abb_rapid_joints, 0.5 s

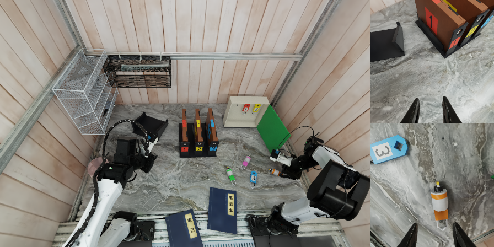R joints -35 88 54 -55 -12 -89, 224 -420 66, 12 17 -98, 80 -59 -1, 46. L joints -9 53 44 -38 17 18, 263 213 193, 60 -40 -70, -56 -83 -1, 29. Camera -106 90 878, 62 -3 -78, -4 -100 1
T_ROB_R: MoveAbsJ [-34.8,88.4,54.0,-55.0,-11.6,-88.6], vmax, fine, tool0;
T_ROB_R: g_MoveTo 45.9;
T_ROB_L: MoveAbsJ [-9.0,52.9,44.3,-37.8,16.7,18.5], vmax, fine, tool0;
T_ROB_L: g_MoveTo 28.6;

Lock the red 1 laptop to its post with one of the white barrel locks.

T_ROB_R: MoveAbsJ [-36.1,90.5,57.0,-57.0,-13.5,-97.4], vmax, fine, tool0;
T_ROB_R: g_MoveTo 46.5;
T_ROB_L: g_MoveTo 27.7;
